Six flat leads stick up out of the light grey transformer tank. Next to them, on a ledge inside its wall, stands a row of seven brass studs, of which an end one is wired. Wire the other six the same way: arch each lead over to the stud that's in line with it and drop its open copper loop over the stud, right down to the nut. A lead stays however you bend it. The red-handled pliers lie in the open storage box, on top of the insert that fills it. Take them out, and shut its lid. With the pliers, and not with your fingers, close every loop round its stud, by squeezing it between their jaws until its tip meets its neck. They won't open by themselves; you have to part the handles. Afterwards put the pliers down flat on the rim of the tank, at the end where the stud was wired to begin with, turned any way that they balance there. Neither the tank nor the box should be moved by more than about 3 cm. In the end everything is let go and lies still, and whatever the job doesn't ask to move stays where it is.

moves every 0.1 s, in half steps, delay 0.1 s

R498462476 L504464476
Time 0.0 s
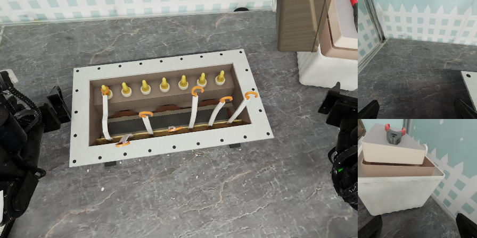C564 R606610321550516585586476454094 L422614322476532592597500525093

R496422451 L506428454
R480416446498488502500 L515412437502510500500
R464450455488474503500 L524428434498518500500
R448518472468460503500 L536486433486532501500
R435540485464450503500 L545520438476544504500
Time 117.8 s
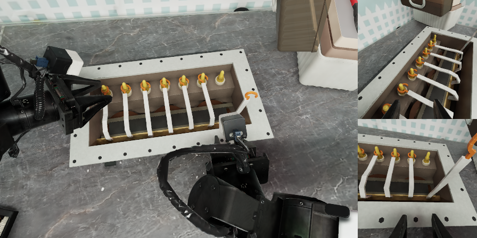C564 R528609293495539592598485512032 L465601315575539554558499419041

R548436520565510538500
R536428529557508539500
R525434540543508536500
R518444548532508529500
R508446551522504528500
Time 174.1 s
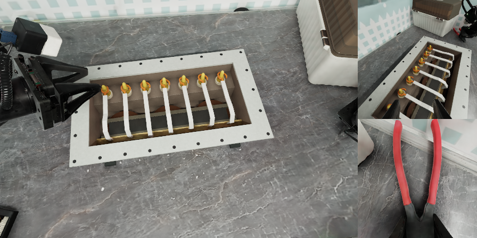C564 R623640314550580532554499416032 L464586311574540554559499419042

R491468493
R486458497504502496490
R482448500508502495490
R482440502512504495490
R487434507519506494490
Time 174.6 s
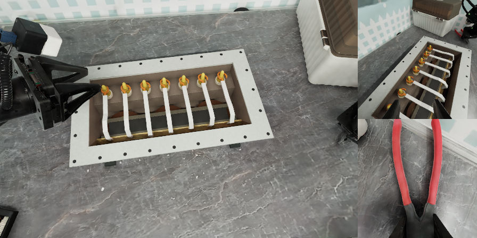C564 R618638308547585526557493418032 L464586311574540554559499419042

R498440518521508492490
R508450527523508490490
R513460531523508490490
R517460536523508490490
R517458538525508490490
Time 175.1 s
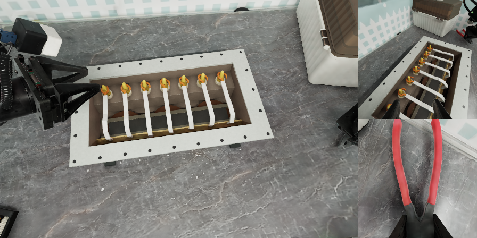C564 R616635305546585524557493418032 L464586311574540554559498419042

R517458540525508488490
R517458540525506488490
R517464538521506490490
R513472531517504491490
R510480525510502495490
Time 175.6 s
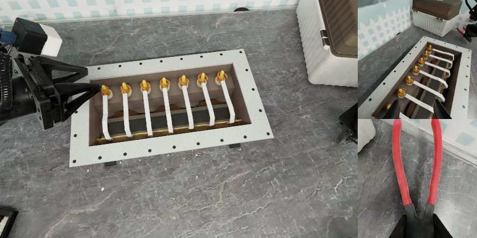C564 R617632308549582529554497416032 L464586311574540554559498419042

R506486519508500497490
R503490512
R501496506
hold
hold
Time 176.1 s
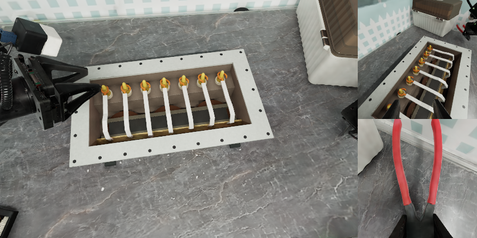C564 R618630310551580532554500416032 L464586311574540554559498419042

hold
R479480488504490500490
R460462477508478499490
R456460472508476499490
R447468459504472498490
R444482451498470500490
R446498449492472501490
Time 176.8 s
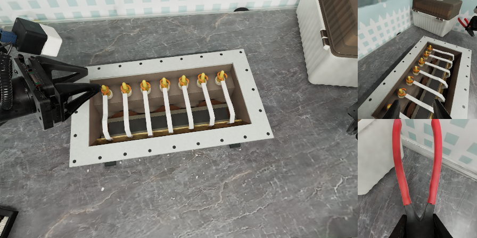C564 R611617309549572548564508423032 L464586311574540554559498419042

R444492451494470501490
R442486455496468502490
R445496457496470502490
R441494461496468502490 L508492501490500497500
R435494462496466502490 L516482499480502494500
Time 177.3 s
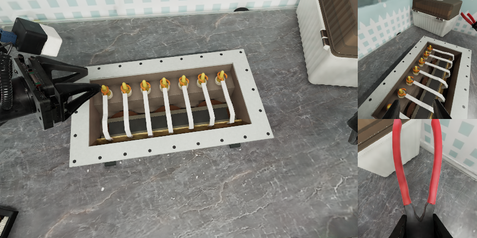C564 R602607303542567561576511436032 L464586311574540554559498419042

R443506467494470501490 L516480499480502494500
R436502473498466500490 L522478500475502492500
R430502476500464498490 L527484494467502489500
R443512481496470498490 L523492494471502492500
R443508487500468496490 L523486492467502491500
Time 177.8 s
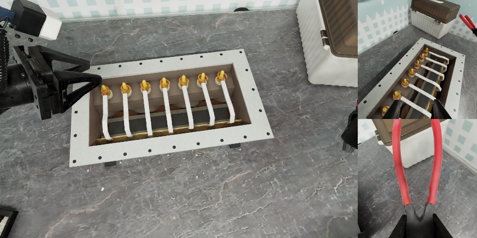C564 R588601299527562573588514456032 L467580312576543549559487420042

R440508493504468494490 L527484490463502489500
R420506497508458495490 L533476493459504487500
R409502504512454495490 L535476489457504486500
R409496512516456495490 L533478485455504486500
R406492518520456496490 L534480483455504486500
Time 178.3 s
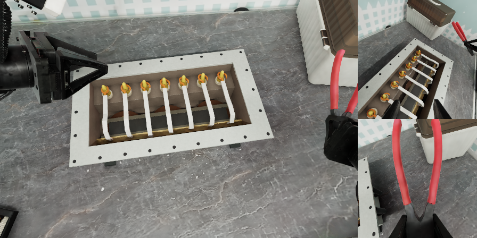C564 R574599297509557581597513480032 L471575313579547540557469424042

R404486520522456496490 L536480483453504486500
R402482522524454498490 L536478483453504486500
R400480522526454498490 L536478483453504486500
R396480521526452498490 L534478483453504486500
R418488517518462500490 L526488482463502489500
